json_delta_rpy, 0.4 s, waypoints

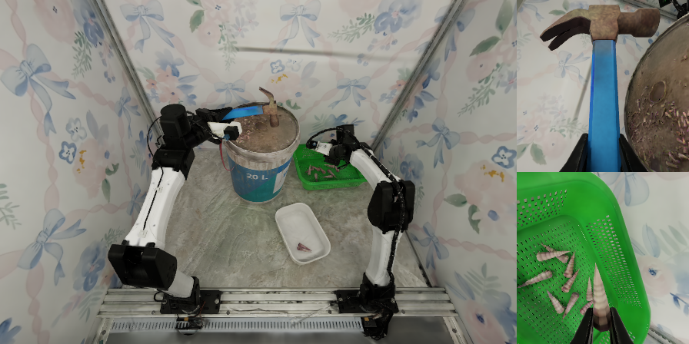R 577 -248 164, 66 9 -75, 73 -30 61, 14. L 439 164 478, 73 -68 -2, -20 -19 -96, 25. Camera -119 78 884, 63 -1 -78, 0 -100 1

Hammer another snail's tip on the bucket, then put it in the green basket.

{"right": {"position": {"x": 29.9, "y": -20.1, "z": -80.0}, "rotation": {"roll": 2.4, "pitch": 5.7, "yaw": -7.6}, "grip": 0.00}, "left": {"position": {"x": 0.0, "y": 0.0, "z": -0.5}, "rotation": {"roll": -0.6, "pitch": 0.2, "yaw": -0.1}, "grip": 0.00}}
